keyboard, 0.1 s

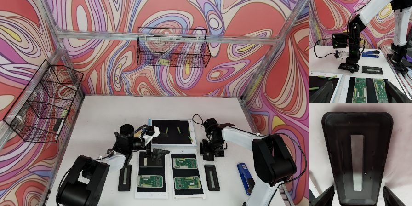R 322 879 407, 0 100 0, 99 0 -12, 75. L 70 689 369, 100 4 5, 5 -6 -100, 79. Camera 894, 2 75 66, 100 -3 0

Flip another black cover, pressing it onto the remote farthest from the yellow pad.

R> x1
